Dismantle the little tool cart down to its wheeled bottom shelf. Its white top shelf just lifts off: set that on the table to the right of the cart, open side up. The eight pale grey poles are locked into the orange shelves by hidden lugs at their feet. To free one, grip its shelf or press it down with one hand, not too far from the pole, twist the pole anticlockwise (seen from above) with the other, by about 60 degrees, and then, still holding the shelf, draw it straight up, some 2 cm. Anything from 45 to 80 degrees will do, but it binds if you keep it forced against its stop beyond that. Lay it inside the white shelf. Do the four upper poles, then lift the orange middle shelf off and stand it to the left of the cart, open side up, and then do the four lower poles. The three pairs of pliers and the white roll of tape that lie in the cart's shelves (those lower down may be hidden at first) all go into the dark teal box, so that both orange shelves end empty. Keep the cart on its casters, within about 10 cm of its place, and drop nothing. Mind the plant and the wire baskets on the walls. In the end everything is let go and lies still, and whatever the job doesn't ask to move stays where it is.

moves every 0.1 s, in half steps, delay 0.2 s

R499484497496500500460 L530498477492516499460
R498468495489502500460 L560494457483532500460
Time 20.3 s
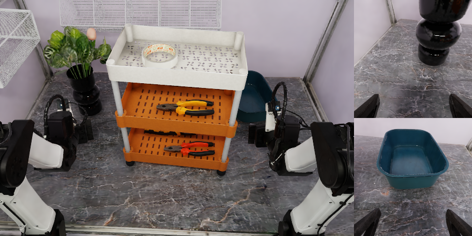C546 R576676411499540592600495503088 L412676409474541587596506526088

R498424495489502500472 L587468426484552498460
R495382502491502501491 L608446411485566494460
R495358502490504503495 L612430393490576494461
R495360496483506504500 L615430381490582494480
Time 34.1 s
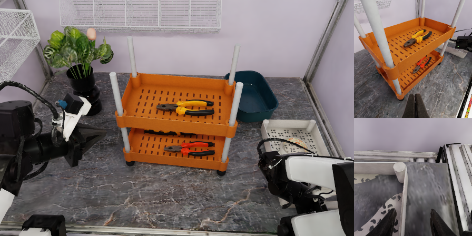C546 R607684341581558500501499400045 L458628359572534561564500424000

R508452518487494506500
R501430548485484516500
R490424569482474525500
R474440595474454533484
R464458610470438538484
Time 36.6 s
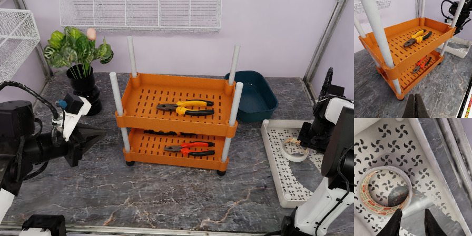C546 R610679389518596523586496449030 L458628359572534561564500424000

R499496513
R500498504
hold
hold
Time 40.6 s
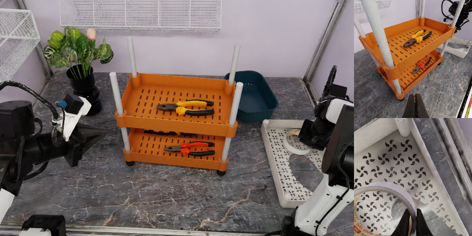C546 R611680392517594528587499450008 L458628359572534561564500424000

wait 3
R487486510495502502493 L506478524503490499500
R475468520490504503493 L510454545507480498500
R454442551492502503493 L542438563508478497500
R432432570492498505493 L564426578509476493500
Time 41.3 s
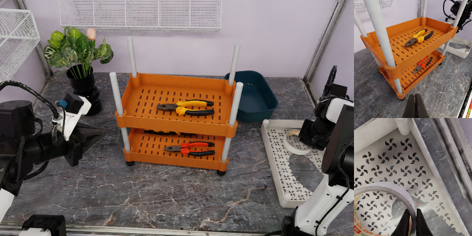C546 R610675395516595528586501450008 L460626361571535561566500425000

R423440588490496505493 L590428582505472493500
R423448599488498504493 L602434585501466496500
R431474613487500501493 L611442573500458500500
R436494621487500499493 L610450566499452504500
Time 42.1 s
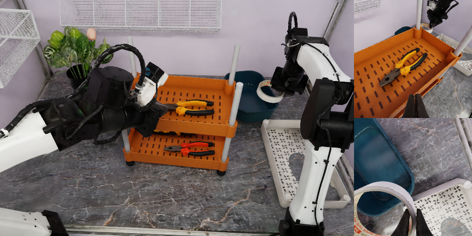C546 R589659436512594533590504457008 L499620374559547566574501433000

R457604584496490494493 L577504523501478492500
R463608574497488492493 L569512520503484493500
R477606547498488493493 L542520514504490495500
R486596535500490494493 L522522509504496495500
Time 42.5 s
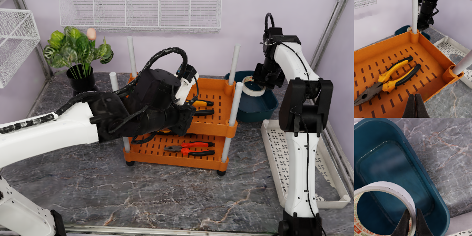C546 R582673452511594532592503461008 L513625376552550569579501439000

R493582517500494496493 L508516507504496495500
R495578509498496495493 L503522503503496499500
R496574500495498496493 L503512503
R495566496493498495493 L503502503
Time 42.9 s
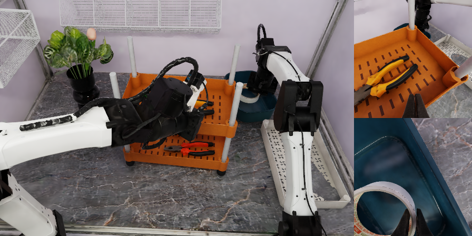C546 R581684454511594532593502463008 L515630377552550569580502440000

R494548500495498496493 L503498503
R495540502 L503500503
R494538500497498497514 L503500503
R494540500495498496511 L503500503
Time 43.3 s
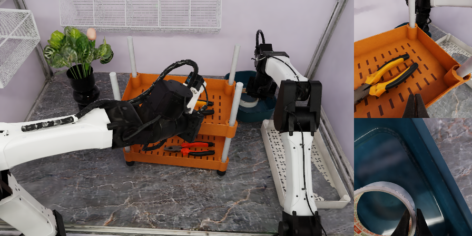C546 R581686454511594531593502463008 L515630377552550570580501440000

R494540498495498496508
R494536498495498496500
R495536496495498496500 L503504499
R496532494493498497500 L502504501
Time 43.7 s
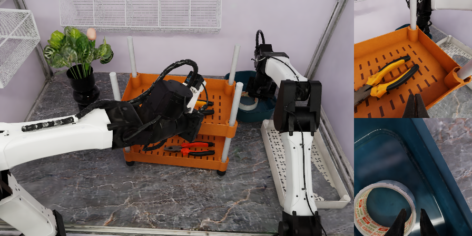C546 R581688454511594532593502464018 L515629377551548571581501441000

R498520495 L502506501
R501506498 L502504501
R502494501
R502494501
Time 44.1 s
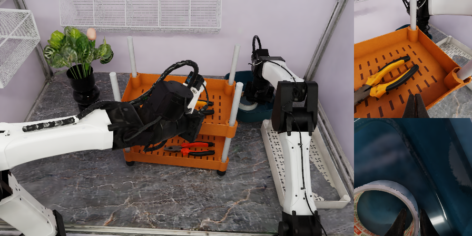C546 R580692454512595529593500464018 L515630377551548571581501441000

R502494501
R500494500
R500494500
R500496500
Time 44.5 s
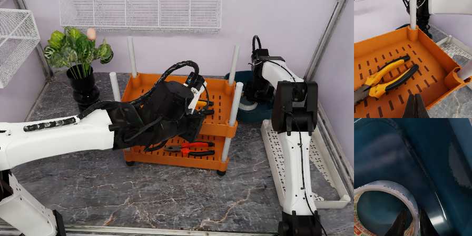C546 R580691454512595529593499464018 L515630377551548571581502441000

hold
hold
hold
hold
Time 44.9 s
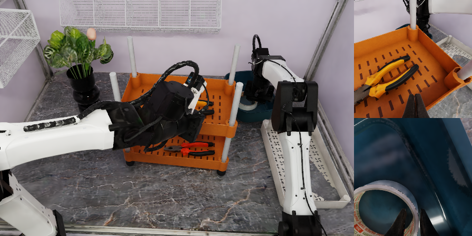C546 R580691454512595529593499464018 L515630377551548571581502441000

hold
R501458498502500501500 L500504500
R500416494 L502510501501500498500
R501392515519500501500 L500518500
R500386532532500500500 L501524498500500500500
R500408532549500500540 L499522497497500503500
R500406539568500501540 L495526496495500507500
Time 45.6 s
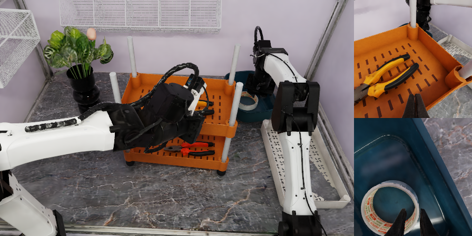C546 R580682456512594533593501464018 L515631377551548571581501441000

R500406534579500501523 L495526496495502507500
R498396549588500500500 L495526496495502509500
R497394552592500501500 L496526494495502509500
R496396548592500501500 L496526494495502507500
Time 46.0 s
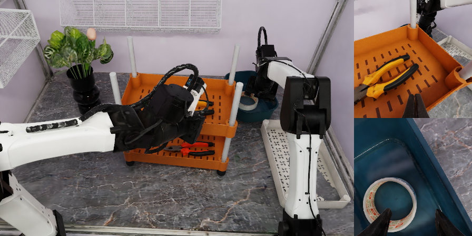C546 R580681453512585551593508465059 L516631378551548571581501441000

R497408535584498498500 L496526494495502507500
R494414526579498496500 L495526496495502509500
R489402489555496491500 L495526496495502509500
R482390452536494486500 L493526495495502509500
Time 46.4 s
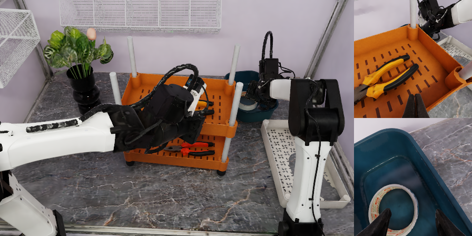C546 R581681453512568572594516469059 L516631378551547572581501441000

R478368412522496487500 L493524495495500509500
R480356387517500489500 L493524495496500509500
R481360372514504492500 L493524495497500507500
R481374362509504493500 L493524495497500507500
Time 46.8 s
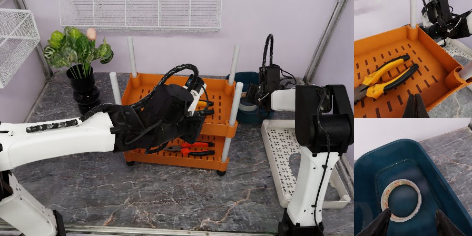C546 R577665440514559580595514474059 L516631378551547572581501441000

R484398352505506493500 L493524495496500509500
R487416347500506494500 L493522495495500509500
R490424344502506494500 L495520496495500509500
R492426343502506494500 L495520496496502509500
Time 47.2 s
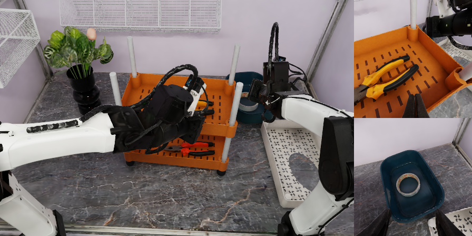C546 R573648421515554582596511475059 L516631378552547572581500442000

R495424341507508494500 L495520496496502509500
R498420345509508493500 L495520496496502509500
R500428345512508492500 L495520496497500507500
R504432347514510491500 L495520496497502507500
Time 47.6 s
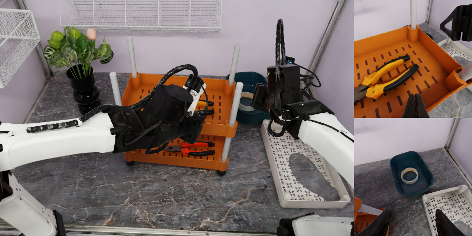C546 R567630395515548587597509478059 L516631378552547572581500442000

R500434363521506491500 L495520496496502509500
R498428379524506492500 L495520496496502509500
R486430404529500492500 L495520496497502507500
R470430422533496493500 L495520496496502509500
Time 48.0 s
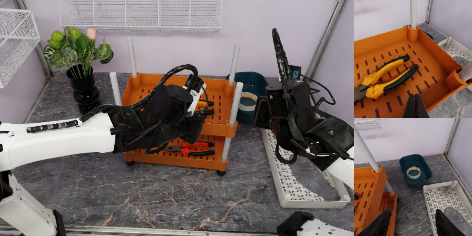C546 R561620375510540591599507487059 L516631378552547572581500442000

R448442446535488492500 L495520496496502509500
R429448462535482492500 L495520496496502509500
R439456487530484499500 L495520496497500507500
R447460505523484507500 L495520496496502509500
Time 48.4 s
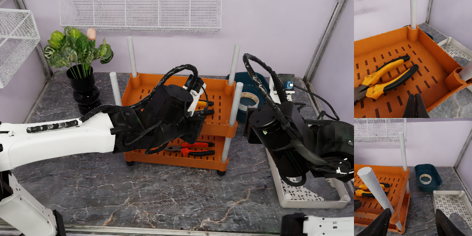C546 R547611364495526596600500505059 L516631378552546572581500442000

R459472518519488507500 L495520496496502509500
R458478525516486508500 L495520496496502509500
R465484534512488509500 L495520496496500509500
R474484544509488510500 L495520496496502509500
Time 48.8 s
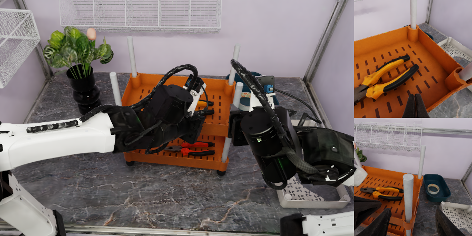C546 R538609366488518598599496513059 L516631378552546572581500442000

R486484546506492511500 L495520496496502509500
R489490545506494511500 L495520496496502509500
R494496532505496508500 L495520496496500509500
R498500521503498508500 L495520496496502509500
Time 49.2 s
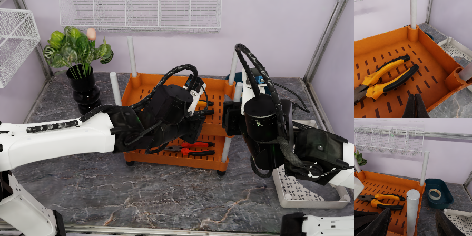C546 R537608373489516598599496512059 L516631378552546572581500442000

R499498508503498510500 L495520496496502509500
R501496503503498510500 L495520496496502509500
R504492501505498510500 L495520496497502507500
R504492501505498510500 L495520496496502509500
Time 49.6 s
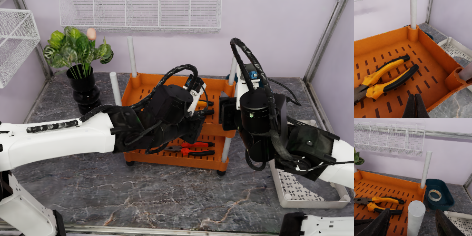C546 R536609376489518598599494512059 L516631378552546572581500442000

R504492500505498510500 L495520496496500509500
R504492500505498510500 L495520496496502509500
R505494498503498510500 L495520496496502509500
R504494500503500508500 L495520496496502509500
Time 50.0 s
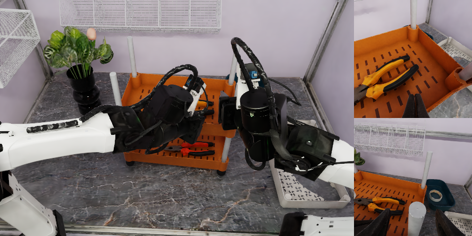C546 R536609376488517598599496512059 L516631378552546572581500442000

R503496499 L495520496496502509500
L495520496496502509500
L495520496496502509500
L495520496496502509500
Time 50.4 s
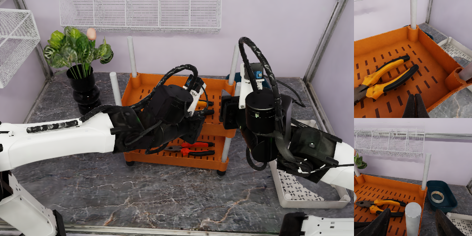C546 R537609376488515598599499513059 L516631378552546572581500442000

L495520496496502509500
R500500500500500500460 L495520496496502509500
R500500500500500500460 L495520496496502509500
R500500500500500500460 L495520496496500509500
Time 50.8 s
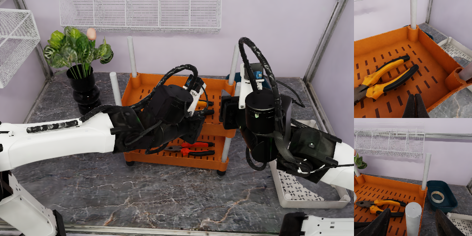C546 R537609376488515598599499513041 L516631378552546572581500442000

R500500500500500500479 L495520496496502509500
R500500500500500500486 L495520496496500509500
R500500500500500500486 L495520496496502509500
R500500500500500500486 L495520496496502509500
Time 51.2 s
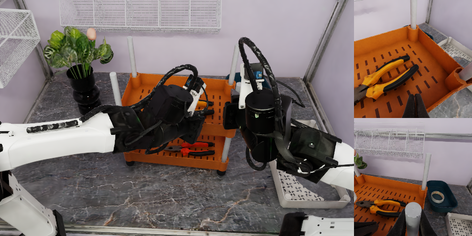C546 R536608376488515598599499513015 L516631378552546572581500442000

R481496488501466498490 L495520496496502509500
R462494477503434499490 L495520496496502509500
R455492466505410498490 L495520496496500509500
R446492456506396496490 L495520496496502509500
R445490455507392494490 L495520496496500509500
R445488453507390494490 L495520496496500509500
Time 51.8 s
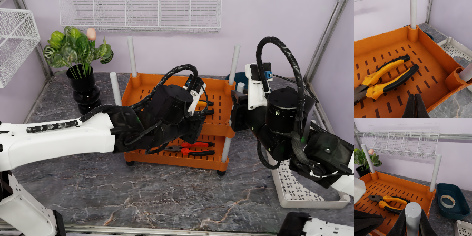C546 R536608375460514591592502540015 L516631378552546572581500442000

R454488452508394495490 L495520496496500509500
R465484448510396495490 L495520496496502509500
R473484453510404497490 L494520498496502509500
R481488460507414498490 L494520498496500509500
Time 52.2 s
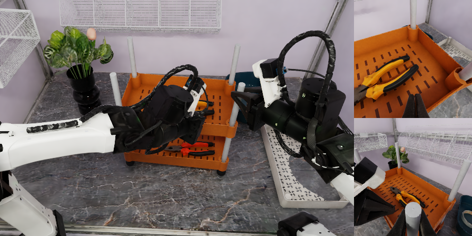C546 R535608374428513568569501573015 L516631377552546572581500442000

R488492476503434499490 L481566488486502525500
R495496492500454500490 L470612478476504540500
R495498492500472500490 L456642470470506550500
R496500494503484499490 L445672459463506563500
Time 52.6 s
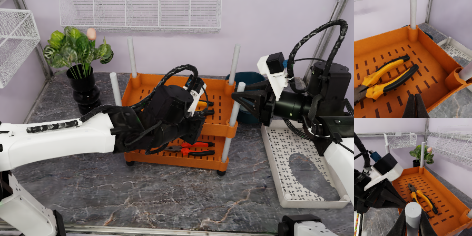C546 R535608374409513540541503591015 L516631378552546572581500442000

R495490492505490498490 L436686454460508570500
R497480492504494500490 L428694447457508573500
R497466490506494500490 L426688448457508573500
R497450486511494500490 L426688448457508573500
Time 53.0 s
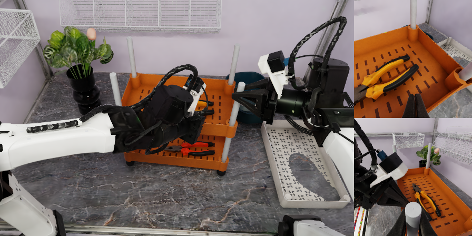C546 R535608374408513537538501593015 L516631378552547572581500442000

R496438481514494501490 L426688448458508574500
R497426475523494502490 L426688448458510574500
R496416473529492503490 L426688448458508574500
R494406470533490502490 L425688450458508574500
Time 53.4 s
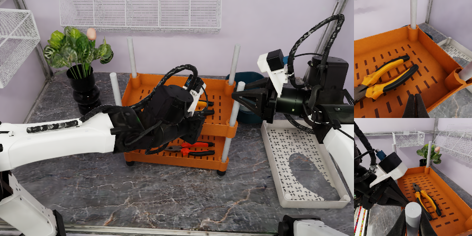C546 R535608374408515537538503593015 L516632377552547572581499442000

R494408470533490502490 L425688450458508574500
R493408469533490504490 L425688450458508574500
R493408469535488505490 L425688450458508574500
R492408471535488505490 L426688448458508574500
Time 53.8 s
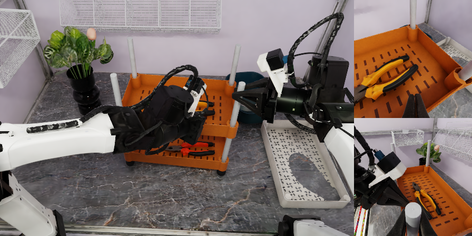C546 R535608374409516537538504592015 L516632377552547571581499441000

R492408471535488505490 L459592473480504540500
R492408471535488505490 L493496497500500504500
R494414472535490505490 L492500499
R494432476530490505490 L491518501498500510500
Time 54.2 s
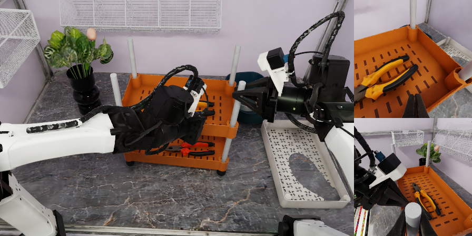C546 R535603373408513537537499593015 L516631377552547571581499441000

R497472486514494501490 L493518502498500510500
R500536517483502500490 L494520500498502510500
R502562539468508498490 L494518498498502510500
R504560538468510498490 L494520500498502510500
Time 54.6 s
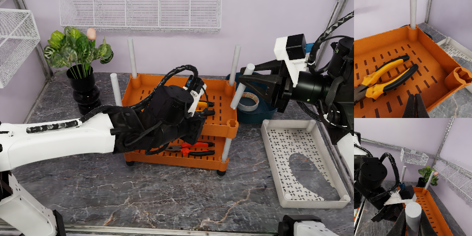C546 R534588365405502532530477592015 L516631377552547571581499441000

R505544521477510498490 L494518500498502510500
R504522506486506499490 L494518500498502510500
R503506497494504498490 L494518498498502510500
R501502496 L494518498498502510500
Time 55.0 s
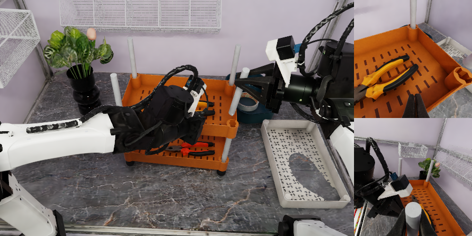C546 R534596371407508535534490594015 L516631377552547571581499441000

R500498496 L494518498498502510500
R500494496 L494518498498502510500
R499494497 L494518498498502510500
R501494498 L494518498498502510500
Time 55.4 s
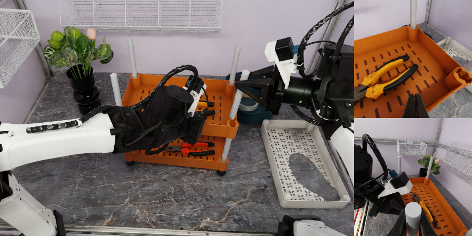C546 R534597371407509535535492593015 L516631377552547571581499441000

R501494498 L494518498498502510500
R501494498 L494518498498502510500
R499494497 L494518498498502510500
R499494497 L494518500498502510500
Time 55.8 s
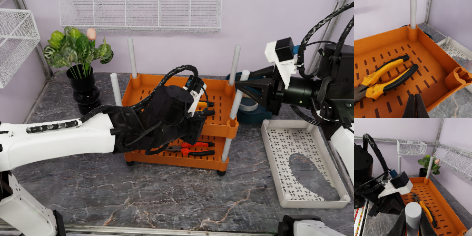C546 R534597371407509535535491593015 L516631377552547571581499441000

R499494497 L494520500498502510500
R500496500 L494518498498502510500
L494520498498502510500
L494518498498502510500
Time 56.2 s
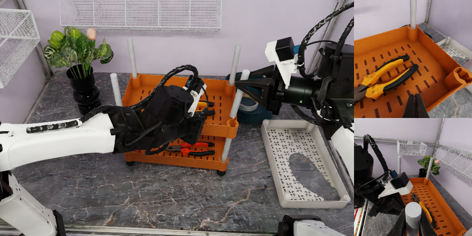C546 R534597371407509536535490593015 L516631377552547571581499441000

L494520498498502510500
R502488488501508496490 L494492493493502506500
R505476476502518488490 L494464489488502504500
R513476449504528480490 L494448489470506501500
R518488426504532474490 L497430492453508493500
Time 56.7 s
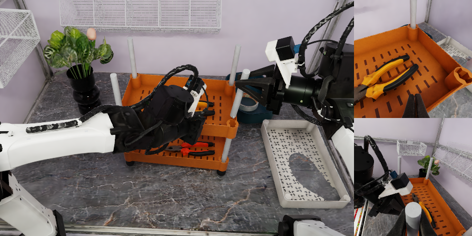C546 R535595370408510538537489592015 L515632376551550570581500441000

R529534421499532465490 L491388524443506469500
R534574429493530458490 L484346552441500447500
R546624449485526445490 L464318576448496428500
R554662465479522432490 L451312577455498418500
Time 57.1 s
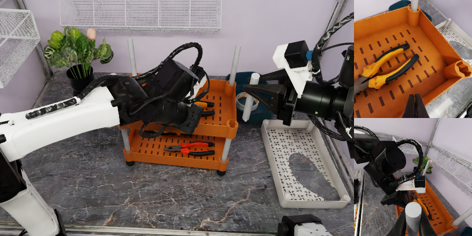C546 R537590354415516550546475585015 L512626380550570551581483444000

R567680481477514422490 L429336567460502416500
R575688488476506418490 L419350561464506415500
R586686499472502416490 L407386546468512421500
R591682499470494417490 L402408537473516425500
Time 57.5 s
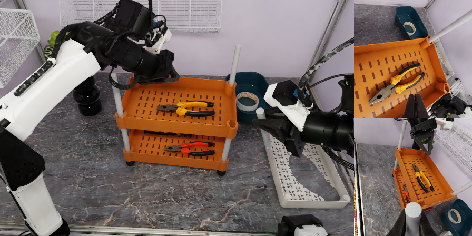C546 R546610350431545557545465582015 L496611396566566537575443466000

R599670504467490419490 L406430509481516433500
R609660508468486421490 L410442489488516437500
R614650510465482424490 L430472471493516446500
R622644511464482428490 L442482462501514453500
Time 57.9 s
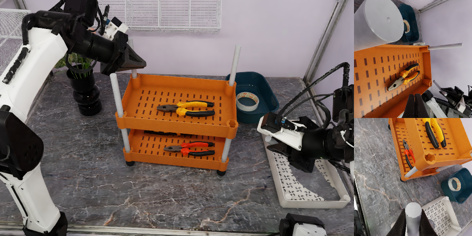C546 R560634353456575549532461587015 L475612402582553523555417492000

R622638507460480433490 L467490459509510461500
R624632505460480437490 L485490460515506467500
R613624501459478445490 L502484467523504473500
R606618498458478454490 L508474479531502476500
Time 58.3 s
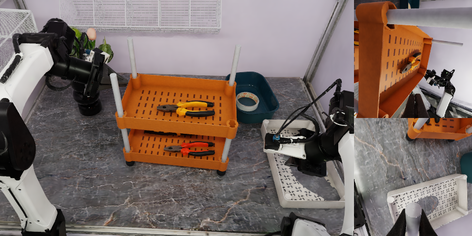C546 R577654356480593531515472595015 L466625395590541512539409516000

R579612496462476464490 L505478504537500482500
R559606493464478471490 L500486522539500489500
R530598490474486484490 L498480527539500494500
R511590487481494493490 L496480526535498499500
